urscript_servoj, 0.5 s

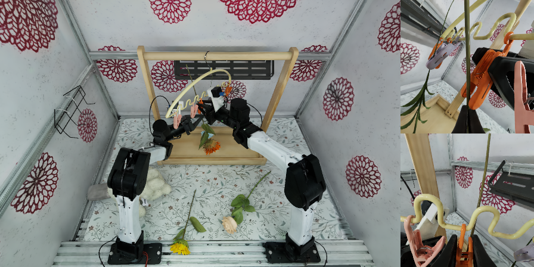R joints 29 113 94 16 -23 1, 490 48 348, 61 79 -1, 79 -61 0, 20. L joints -14 118 70 67 49 -49, 477 51 286, 41 -88 23, -81 -24 53, 3. Camera -122 59 891, 64 -1 -77, -1 -100 0
servoj([0.5089, 1.9744, 1.6457, 0.2845, -0.4018, 0.0140]) # right
rq_move(201) # right
servoj([-0.2480, 2.0665, 1.2294, 1.1737, 0.8511, -0.8466]) # left
rq_move(247) # left

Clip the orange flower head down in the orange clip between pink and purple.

servoj([0.5088, 1.9740, 1.6456, 0.2840, -0.4043, 0.0144]) # right
rq_move(208) # right
servoj([-0.2496, 2.0598, 1.2187, 1.1854, 0.8543, -0.8482]) # left
rq_move(255) # left
